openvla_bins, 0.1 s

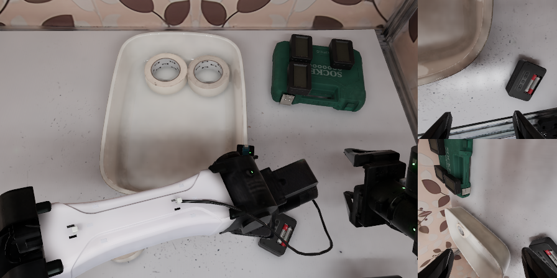R 254 64 607, -19 -27 94, 5 96 29, 77. L 53 144 626, 3 30 95, 99 11 -7, 73. Camera 729, 4 -47 -88

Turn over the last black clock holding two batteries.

136 119 123 149 128 141 213 146 130 133 131 134 139 202
